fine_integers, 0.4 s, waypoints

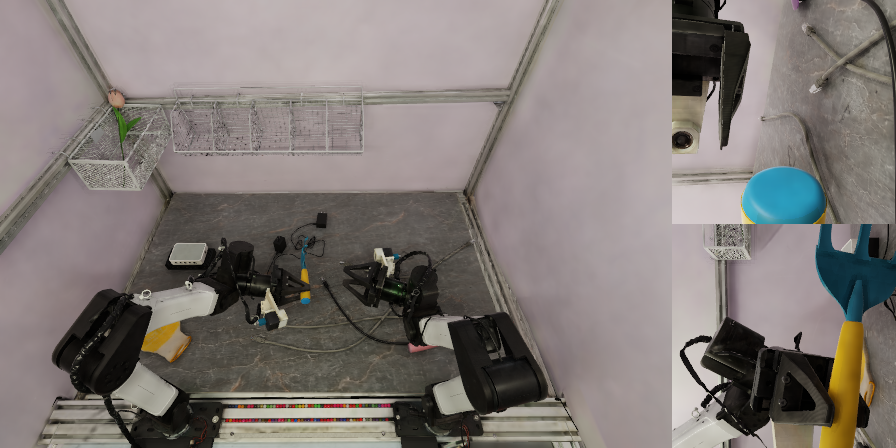R 279 -101 185, 35 94 0, -2 0 -100, 61. L 265 15 142, 1 -95 -30, -19 29 -94, 23. Camera -121 -73 878, 64 0 -77, 0 -100 -1
27865,-10114,18492,-15518,2971,-2629,6092,26456,1469,14206,2460,-24367,17964,2333

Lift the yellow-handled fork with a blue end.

27865,-10111,18519,-15515,2974,-2625,6042,26691,439,18096,-190,-23887,19803,0
